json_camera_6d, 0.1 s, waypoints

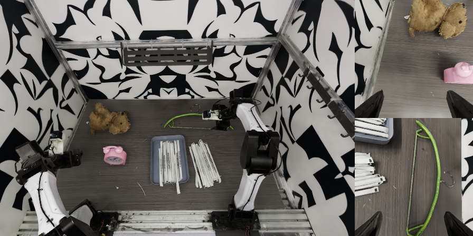R 187 14 952, -48 27 83, -4 -96 28, 83. L -469 159 785, -5 -8 100, 100 -8 5, 83. Camera 894, -1 -63 -78
{"right": {"position": [0.187, 0.014, 0.952], "rotation": [-0.876, -0.099, -0.472, -0.044, -0.958, 0.284], "gripper": 0.083}, "left": {"position": [-0.469, 0.159, 0.785], "rotation": [-0.078, -0.994, -0.082, 0.996, -0.082, 0.046], "gripper": 0.083}}

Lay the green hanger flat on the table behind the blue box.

{"right": {"position": [0.178, 0.012, 0.925], "rotation": [-0.833, -0.146, -0.534, -0.009, -0.961, 0.278], "gripper": 0.084}, "left": {"position": [-0.469, 0.160, 0.786], "rotation": [-0.078, -0.993, -0.091, 0.995, -0.082, 0.049], "gripper": 0.084}}
